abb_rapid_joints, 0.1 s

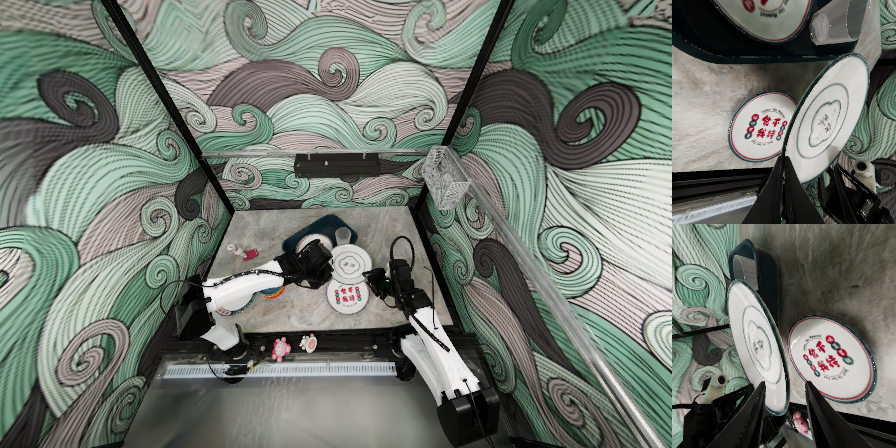R joints 11 40 30 -34 -24 69, 213 -189 155, 57 53 -63, -47 -42 -77, 41. L joints -57 92 73 -38 -3 -93, 223 -40 164, 32 -43 -84, 49 -69 54, 5. Camera -135 -70 894, 65 0 -76, -1 -100 -1
T_ROB_R: MoveAbsJ [11.2,40.0,30.0,-34.2,-23.7,68.9], vmax, fine, tool0;
T_ROB_R: g_MoveTo 41.3;
T_ROB_L: MoveAbsJ [-57.5,91.8,72.8,-38.3,-3.4,-92.7], vmax, fine, tool0;
T_ROB_L: g_MoveTo 4.5;

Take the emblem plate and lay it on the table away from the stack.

T_ROB_R: MoveAbsJ [11.8,39.8,29.5,-33.6,-22.8,69.8], vmax, fine, tool0;
T_ROB_R: g_MoveTo 41.4;
T_ROB_L: g_MoveTo 0.0;
